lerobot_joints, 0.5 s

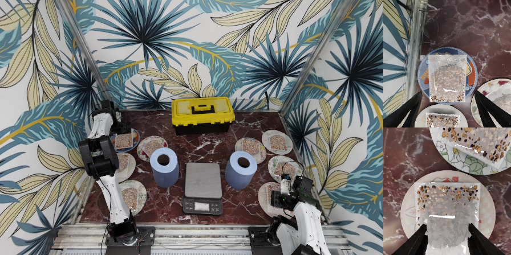R joints -30 45 18 -44 -7 -18, 147 -367 19, 32 -6 -94, -19 -98 0, 59. L joints 17 128 112 -54 2 5, 493 448 83, 31 6 -95, 19 -98 0, 93. Camera -97 54 880, 62 -1 -78, 0 -100 1
{"right_j1.pos": -29.9, "right_j2.pos": 45.0, "right_j3.pos": 18.0, "right_j4.pos": -43.7, "right_j5.pos": -6.8, "right_j6.pos": -17.6, "right_grip.pos": 63, "left_j1.pos": 17.2, "left_j2.pos": 127.6, "left_j3.pos": 111.8, "left_j4.pos": -54.4, "left_j5.pos": 2.2, "left_j6.pos": 4.9, "left_grip.pos": 99}

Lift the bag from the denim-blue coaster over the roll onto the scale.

{"right_j1.pos": -30.1, "right_j2.pos": 43.1, "right_j3.pos": 24.2, "right_j4.pos": -52.0, "right_j5.pos": -7.0, "right_j6.pos": -17.9, "right_grip.pos": 100, "left_j1.pos": 17.4, "left_j2.pos": 129.0, "left_j3.pos": 109.1, "left_j4.pos": -50.2, "left_j5.pos": 2.3, "left_j6.pos": 5.0, "left_grip.pos": 100}
